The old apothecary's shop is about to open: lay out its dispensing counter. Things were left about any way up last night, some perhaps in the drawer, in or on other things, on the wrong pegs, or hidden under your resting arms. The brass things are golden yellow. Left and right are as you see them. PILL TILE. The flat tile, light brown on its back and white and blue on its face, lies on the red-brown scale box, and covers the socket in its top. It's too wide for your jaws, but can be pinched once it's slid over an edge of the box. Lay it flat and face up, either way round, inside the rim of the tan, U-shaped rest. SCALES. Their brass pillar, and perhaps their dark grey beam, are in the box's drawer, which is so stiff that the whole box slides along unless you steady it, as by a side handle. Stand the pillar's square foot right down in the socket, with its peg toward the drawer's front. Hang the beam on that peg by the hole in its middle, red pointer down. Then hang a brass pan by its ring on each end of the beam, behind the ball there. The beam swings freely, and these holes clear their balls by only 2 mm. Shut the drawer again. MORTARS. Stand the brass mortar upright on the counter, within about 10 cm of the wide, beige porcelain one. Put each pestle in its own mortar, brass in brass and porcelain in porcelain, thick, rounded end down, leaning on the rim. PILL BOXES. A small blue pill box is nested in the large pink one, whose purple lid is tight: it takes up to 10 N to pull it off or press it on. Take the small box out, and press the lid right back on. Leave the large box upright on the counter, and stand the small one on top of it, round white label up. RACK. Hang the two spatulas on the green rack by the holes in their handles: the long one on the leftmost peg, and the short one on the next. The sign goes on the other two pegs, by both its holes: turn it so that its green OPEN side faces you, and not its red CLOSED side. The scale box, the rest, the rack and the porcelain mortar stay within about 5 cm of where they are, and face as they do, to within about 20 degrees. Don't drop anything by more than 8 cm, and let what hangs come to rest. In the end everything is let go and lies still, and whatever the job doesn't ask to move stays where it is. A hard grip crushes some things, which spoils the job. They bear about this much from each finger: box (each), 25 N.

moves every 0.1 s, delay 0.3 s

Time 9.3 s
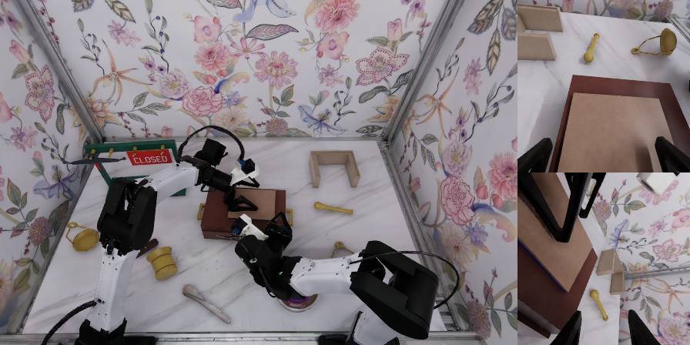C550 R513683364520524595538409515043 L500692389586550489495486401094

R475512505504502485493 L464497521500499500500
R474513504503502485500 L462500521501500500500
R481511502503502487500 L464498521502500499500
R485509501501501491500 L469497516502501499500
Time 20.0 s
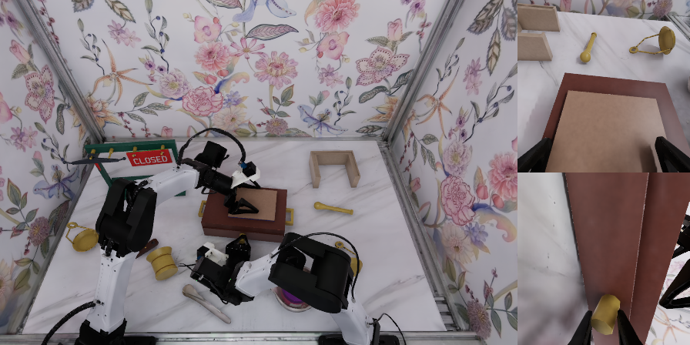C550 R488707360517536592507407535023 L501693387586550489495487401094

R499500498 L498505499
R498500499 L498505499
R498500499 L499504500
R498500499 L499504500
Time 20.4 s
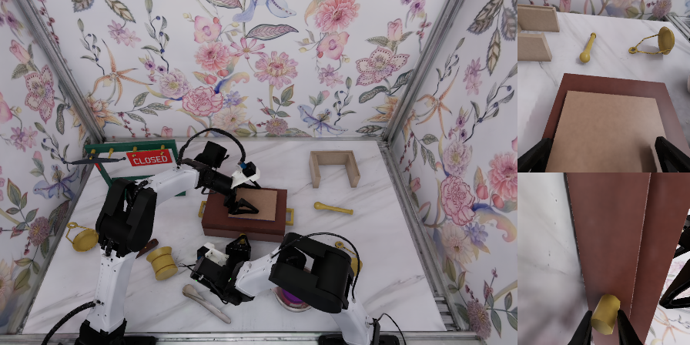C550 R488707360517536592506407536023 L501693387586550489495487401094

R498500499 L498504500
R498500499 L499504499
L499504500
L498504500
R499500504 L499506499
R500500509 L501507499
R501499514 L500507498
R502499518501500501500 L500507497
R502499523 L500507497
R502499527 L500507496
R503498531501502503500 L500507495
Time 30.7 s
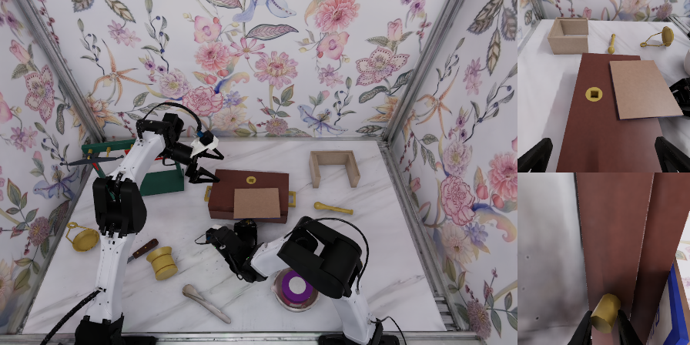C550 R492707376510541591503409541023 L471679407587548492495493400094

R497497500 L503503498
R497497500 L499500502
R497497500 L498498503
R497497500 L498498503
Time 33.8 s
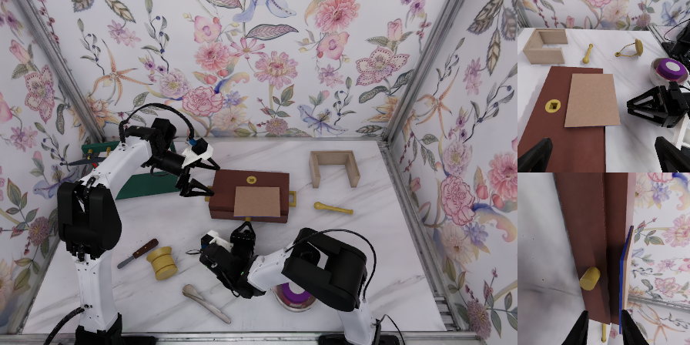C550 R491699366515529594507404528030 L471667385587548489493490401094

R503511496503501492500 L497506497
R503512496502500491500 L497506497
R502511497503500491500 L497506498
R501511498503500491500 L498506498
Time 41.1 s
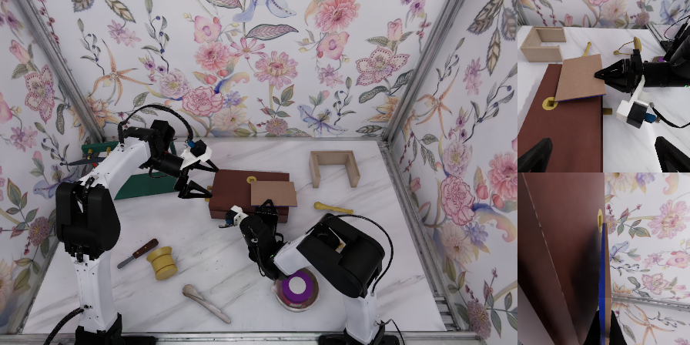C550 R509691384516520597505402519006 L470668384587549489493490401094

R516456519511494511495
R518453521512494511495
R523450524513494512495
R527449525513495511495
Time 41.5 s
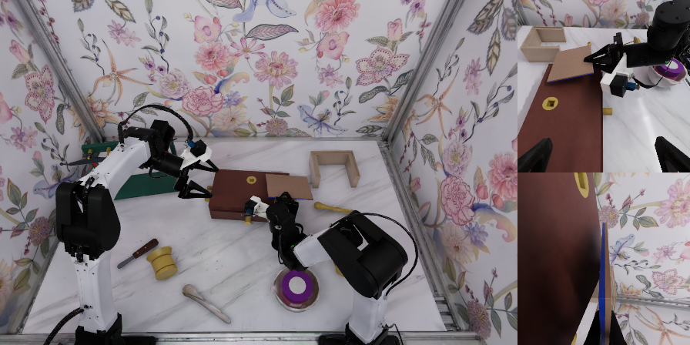C550 R521690390512524596514403522006 L470668384587549489493490401094

R523446524515494511495
R511444518516497519495
R503443513518501527495
R498441510519507544495
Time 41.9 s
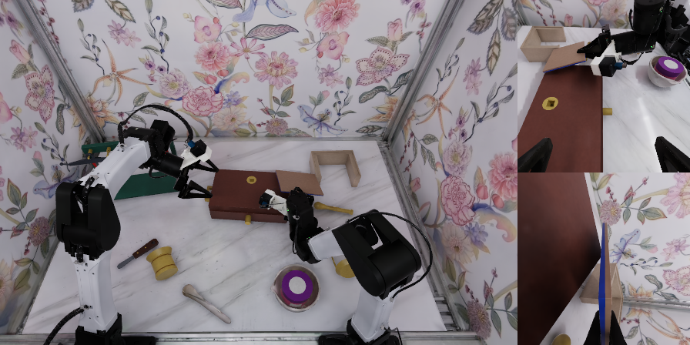C550 R530691395505529596521406527006 L470668384587549489493490401094

R496439510520512558495
R497437511520515569495
R498436511520517574495
R498436511520518577495
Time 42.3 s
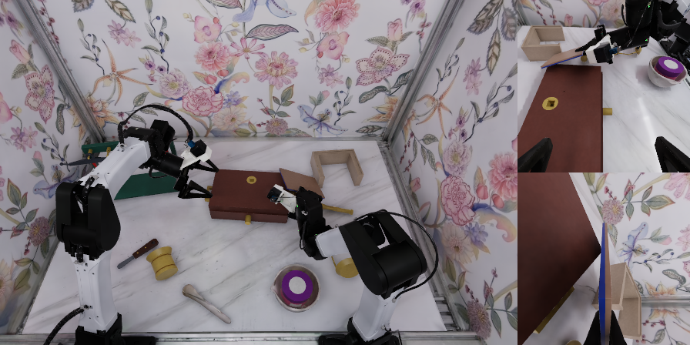C550 R533692396500533594546416529006 L470668384587549489493490401094

R498437511520518578495
R497440511519517579495
R496443511518516579495
R496445510517516579495
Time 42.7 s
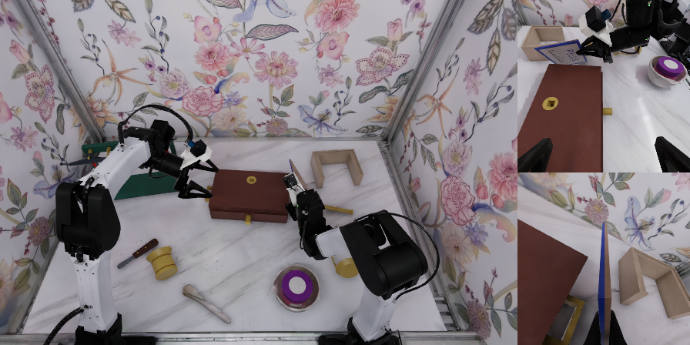C550 R533691397501532595592462512006 L470667384587549489493490401094

R496445510517516578495
R493444510518515579495
R486442510520513580495
R485438511521511571495
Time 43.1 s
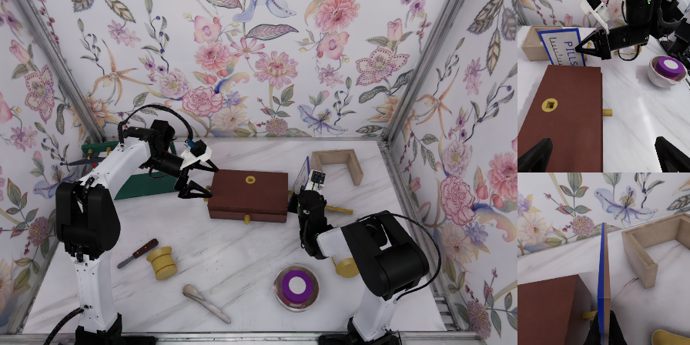C550 R536690397503531595594531487006 L470667384587549489493490401094

R485434512523509561495
R495433516523504544495
R505433519523500530495
R517434523522496522495
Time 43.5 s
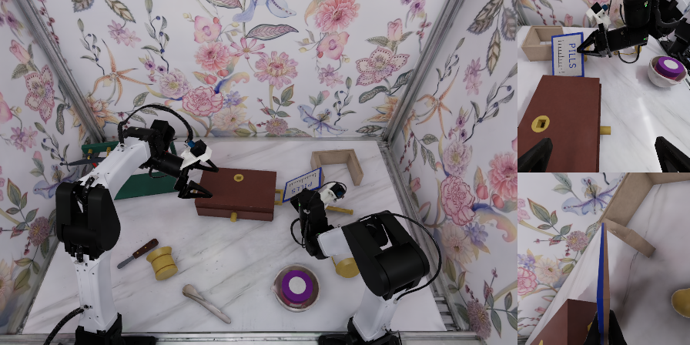C550 R538693396504535594552580468006 L470667384587549489493490401094

R516433521523497513495
R523434522522497510495
R520439520521496507495
R529441522520496507495
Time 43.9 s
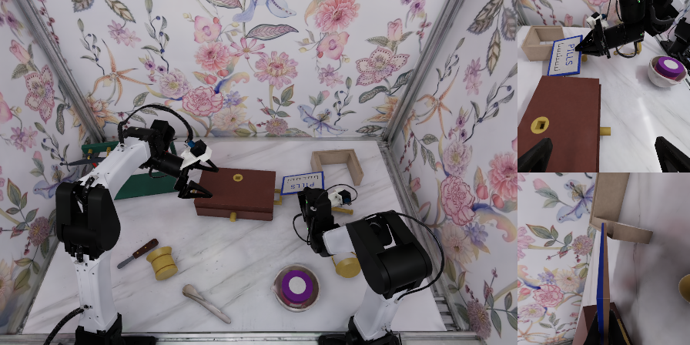C550 R540692398497535594523591467006 L470667384587549489493490401094

R536443524519496506495
R538446525519496505495
R540448527518496504495
R538450529517494503495
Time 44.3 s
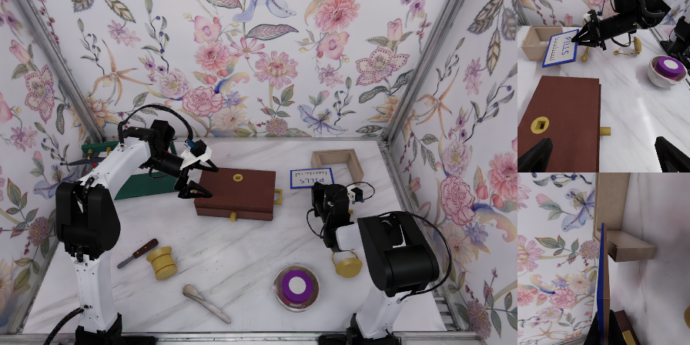C550 R549691401490532594512594469006 L470667384587549489493490401094

R534451529517493502495
R531456532518494500495
R524460533518494498495
R516460531518494496495
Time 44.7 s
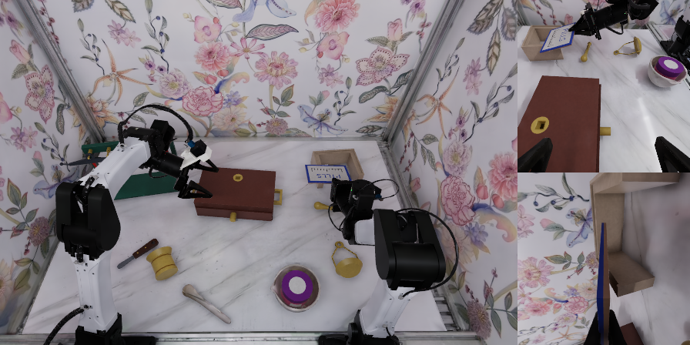C550 R561690404486531594500595468006 L470667384587549489493490401094

R509463529518496493495
R504465528518497490495
R502467528518498489495
R502467524517499488495
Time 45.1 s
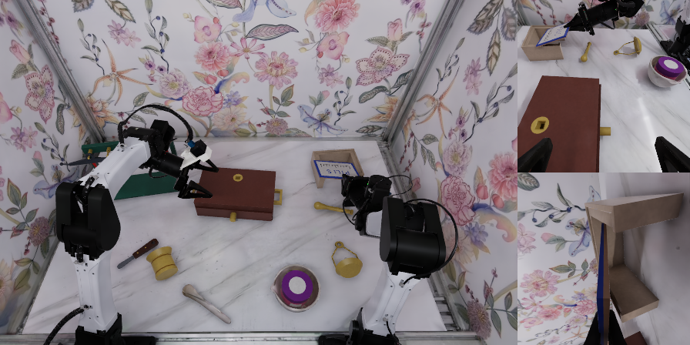C550 R571692410479530593490594468006 L470667384587549489493490401094

R502468521516500488495
R502470520516500488495
R502472521515500487495
R501473521515501487495
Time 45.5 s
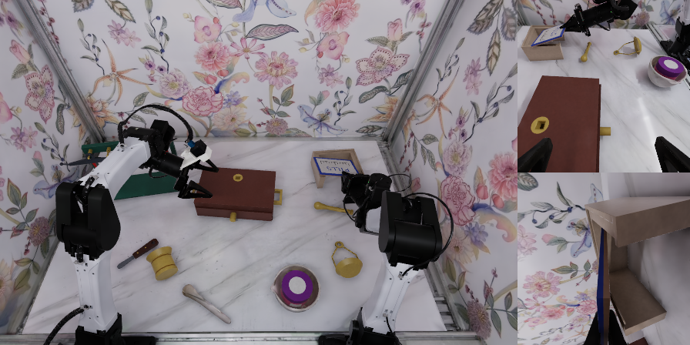C550 R571693414477527594488595470006 L470667384587549489493490401094

R501474520514501487495
R500476520513501487495
R500475518513500487495
R500475516512500487495
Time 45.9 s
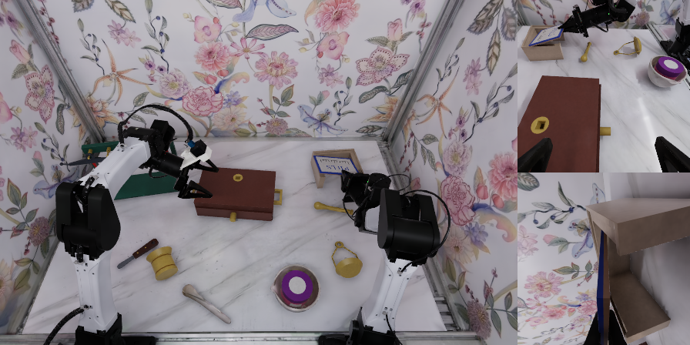C550 R571694416477525594488595472006 L470667384587549489493490401094

R500475514512500487495
R500475514511501487495
R500475514511501487495
R500474514511501487495
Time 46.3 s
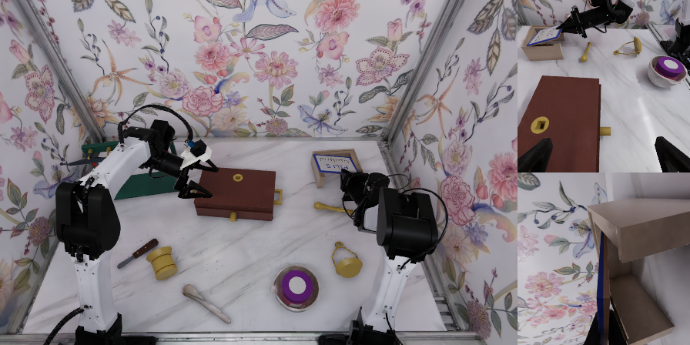C550 R571694418477523594488596474006 L470667384587549489493490401094

R500475512511500488495
R502477508510500490495
R503479506509500493495
R503480505508500495495
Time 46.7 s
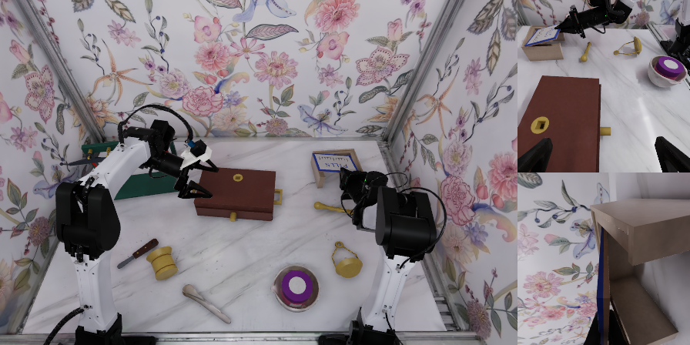C550 R571694419478523595490596474006 L470667384587549489493490401094

R502481504507500497495
R501482503507500499495
R501484503506500500495
R500486502505500500495
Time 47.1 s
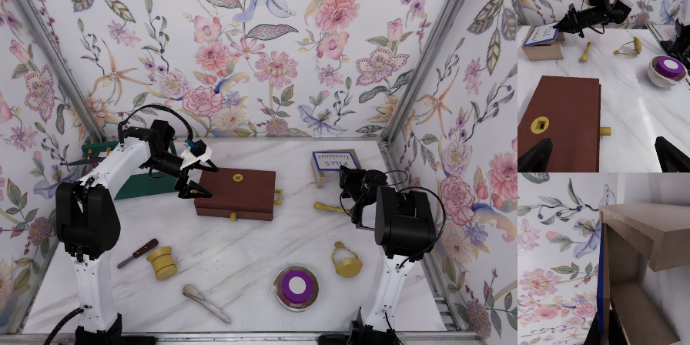C550 R571692420479522595498597477006 L470667384587549489493490401094

R500490501503500501495
R500493500
R500495500
R500496499
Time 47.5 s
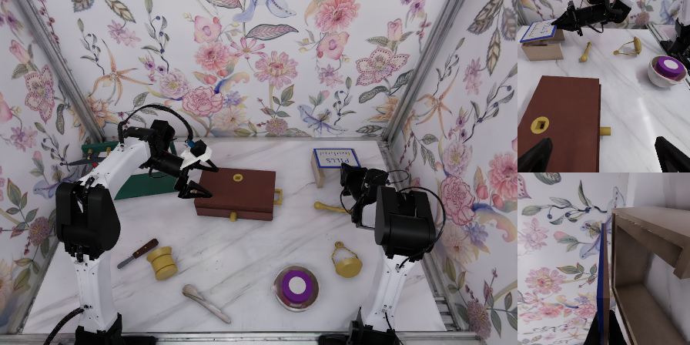C550 R571690421480518596500598481006 L470667384587549489493490401094

R500497499
R500497499
R499497499
R499497499
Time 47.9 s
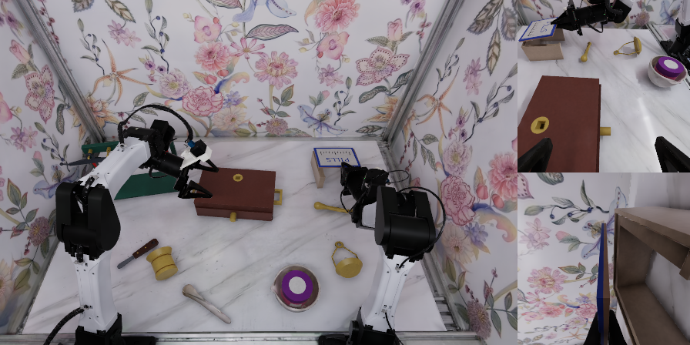C550 R571689421480518596499598482006 L470667384587549489493490401094

R499497499
R500497499
R500498499
hold
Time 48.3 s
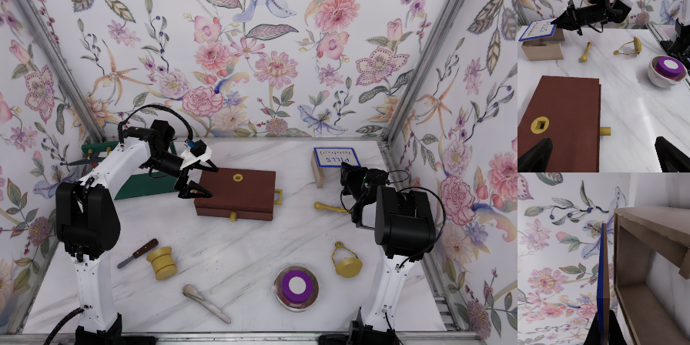C550 R571689421480518596498598482006 L470667384587549489493490401094

hold
R499502499
R499502500
R502503500499498499495
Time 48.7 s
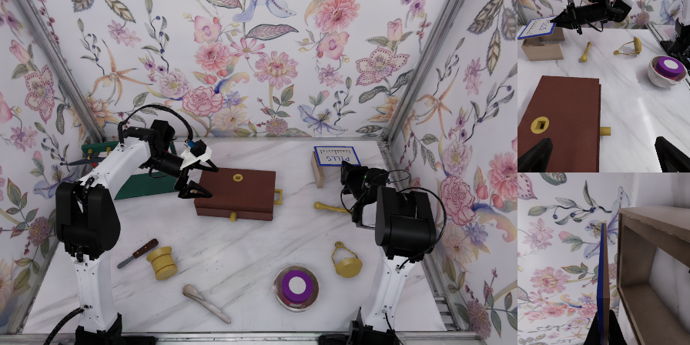C550 R571688421480517597499598483006 L470667384587549489493490401094

R505504501498497499495
R506505502498495499495
R510506503497495498495
R510508503497496498495
R508512503496495498495
R504517502495496498495
